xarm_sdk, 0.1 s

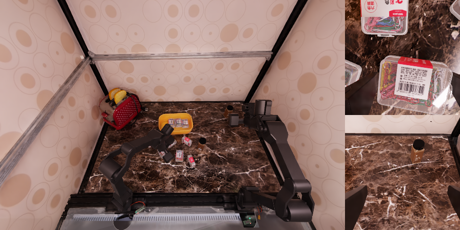R 350 -312 285, 76 -2 -65, -1 -100 1, 86. L 283 116 41, 19 -7 -98, -81 -58 -11, 68. Camera -124 55 876, 64 0 -77, -1 -100 -1
right.set_servo_cartesian([349.8, -312.1, 284.5, 178.7, -49.2, 0.2])
right.set_gripper_position(848)
left.set_servo_cartesian([282.9, 115.6, 41.0, -173.5, -9.6, -55.3])
left.set_gripper_position(669)

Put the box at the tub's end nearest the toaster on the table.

right.set_servo_cartesian([349.7, -312.1, 284.6, 178.8, -49.3, 0.1])
left.set_servo_cartesian([283.1, 115.1, 32.1, -173.5, -9.6, -55.2])
left.set_gripper_position(521)
